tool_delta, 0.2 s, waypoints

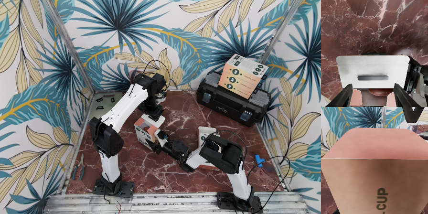R -55 770 394, -80 3 60, 60 0 80, 56. L -47 659 453, 4 100 6, 80 0 -60, 61. Camera 883, 0 79 61, 100 0 0

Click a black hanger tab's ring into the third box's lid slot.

R500500500500500500499 L482499499500500500501
